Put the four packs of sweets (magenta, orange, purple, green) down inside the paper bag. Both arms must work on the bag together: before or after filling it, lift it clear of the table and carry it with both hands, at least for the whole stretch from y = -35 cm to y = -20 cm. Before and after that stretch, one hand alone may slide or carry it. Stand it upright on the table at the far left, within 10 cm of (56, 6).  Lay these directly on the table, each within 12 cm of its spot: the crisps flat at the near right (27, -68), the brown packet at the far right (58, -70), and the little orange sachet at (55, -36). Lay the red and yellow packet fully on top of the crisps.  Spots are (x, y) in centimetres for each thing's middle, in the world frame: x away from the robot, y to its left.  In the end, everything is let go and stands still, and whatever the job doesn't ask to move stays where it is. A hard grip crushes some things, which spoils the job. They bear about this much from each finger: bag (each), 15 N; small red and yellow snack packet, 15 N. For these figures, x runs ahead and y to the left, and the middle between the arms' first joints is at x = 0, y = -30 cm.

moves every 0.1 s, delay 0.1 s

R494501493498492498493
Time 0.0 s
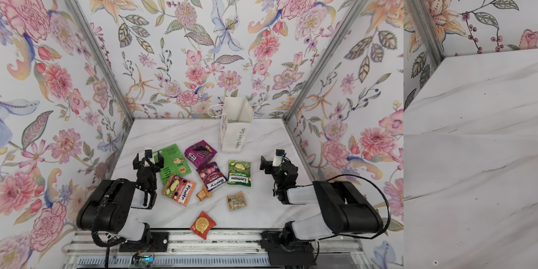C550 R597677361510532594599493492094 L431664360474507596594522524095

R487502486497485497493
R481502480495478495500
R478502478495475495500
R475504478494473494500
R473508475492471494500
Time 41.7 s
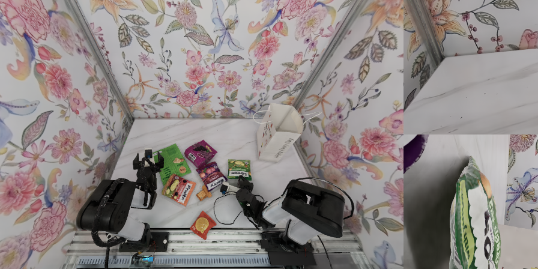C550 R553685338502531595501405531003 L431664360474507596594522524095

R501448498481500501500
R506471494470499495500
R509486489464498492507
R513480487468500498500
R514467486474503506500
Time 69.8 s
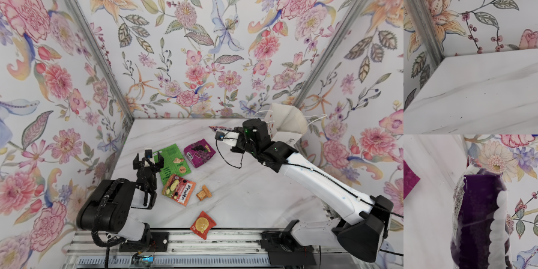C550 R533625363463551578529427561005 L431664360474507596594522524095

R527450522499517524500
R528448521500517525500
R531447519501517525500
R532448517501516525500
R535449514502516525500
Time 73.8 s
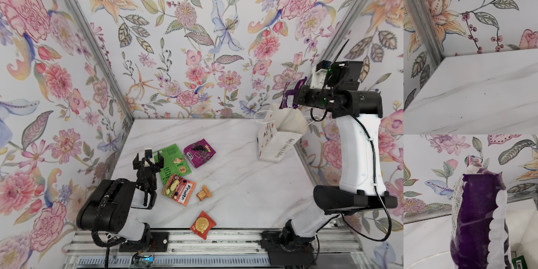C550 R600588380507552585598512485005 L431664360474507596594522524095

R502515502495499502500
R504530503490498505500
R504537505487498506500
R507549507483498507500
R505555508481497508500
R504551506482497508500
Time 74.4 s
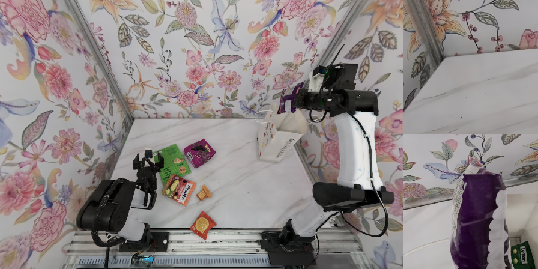C550 R601595381503559581598515486005 L431664360474507596594522524095

R503551504483496508500
R503551504483496509500
R503549503484496509500
R502551505484496509500
R501554504484496509500
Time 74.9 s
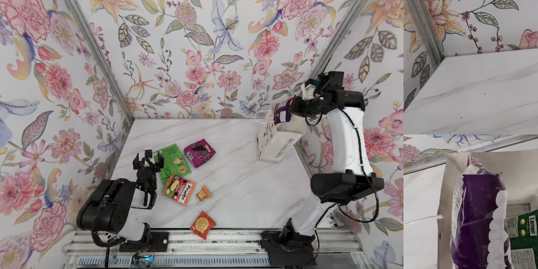C550 R603612384494573568596522485005 L431664360474507596594522524095

R500552503484495508500
R500553503485496508500
R500553504486496508500
R499550502487496507500
R499549504488496507500
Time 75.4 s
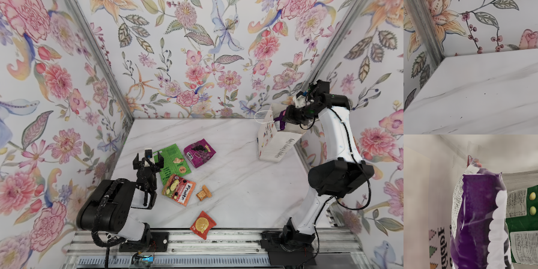C550 R604631386484584552594529481005 L431664360474507596594522524095

R499547505490496506500
R500544504491497506500
R500531502494497504500
R500526502495498504500
R499523502496497503500
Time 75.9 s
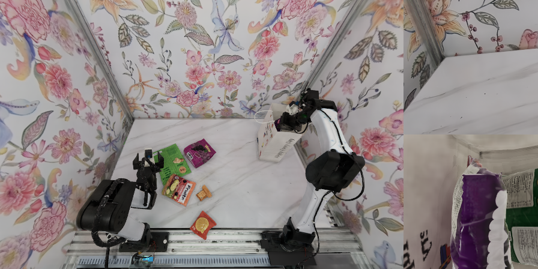C550 R604645388478588543592533479005 L431664360474507596594522524095

R499525501495498503500
R500527500494498503500
R500524498494498503500
R500521498495498503500
R500520497495498503500
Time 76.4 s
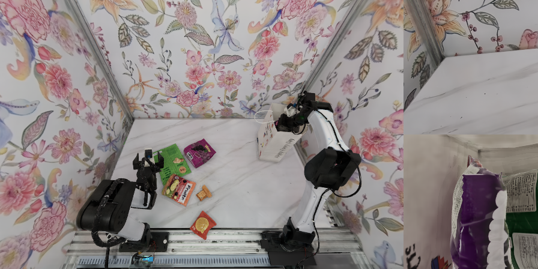C550 R604650389477588541592534478005 L431664360474507596594522524095

R499520497495498503500
R499521497495498503500
R499522497495498503500
R499519496495498503500
R500516496496498503500
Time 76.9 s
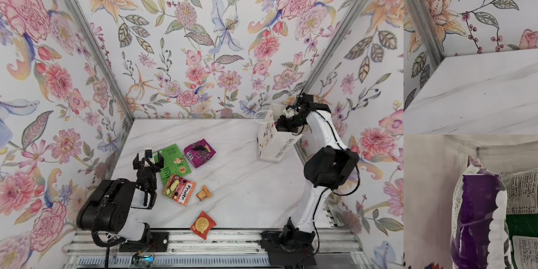C550 R604653390476589539591535478005 L431664360474507596594522524095

R500513496496498502500
R499512495497498502500
R499512495496498502500
R499512495496498502500
R499509496497498502500
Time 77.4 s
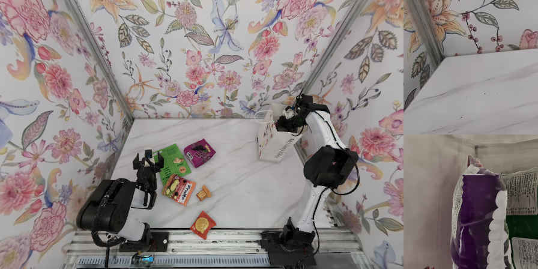C550 R604655390475589538591535478005 L431664360474507596594522524095

R499506495497498501500
R498504495
R498502496
R499502497
R499501498
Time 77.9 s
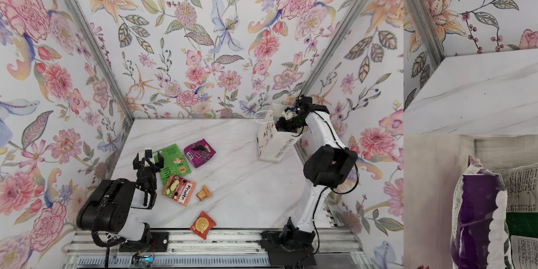C550 R604657389473589536591536479005 L431664360474507596594522524095

hold
hold
hold
hold
R500499501501501500521
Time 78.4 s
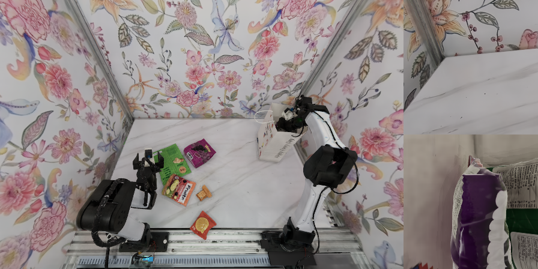C550 R604657389473590535591536478005 L431664360474507596594522524095

R500499501501501500521
R500499501501501500513
hold
R501498502
R500498501
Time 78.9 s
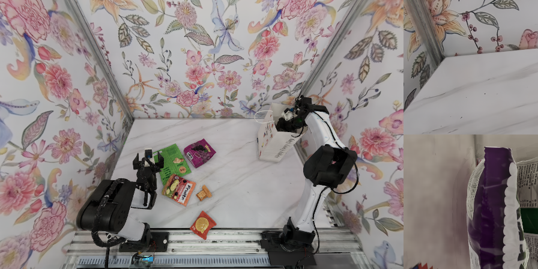C550 R604657389473590535591536478025 L431664360474507596594522524095

R502477497504501498500
R503456492507500496500
R501435489512500493500
R499417488517501490500
R498410485520501488500
